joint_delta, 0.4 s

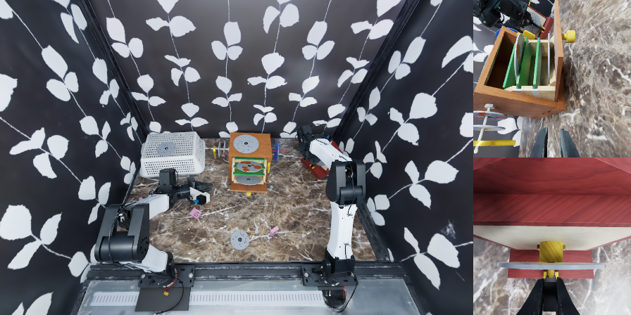R joints 5 126 105 -48 37 58, 502 -362 109, 32 -57 -75, -87 -49 0, 15. L joints 1 86 35 9 59 98, 319 165 126, 39 -86 -33, -59 4 -81, 13. Camera -122 56 856, 64 -1 -77, -1 -100 1

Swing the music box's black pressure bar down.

R501500503499502501489 L500500500500500500499
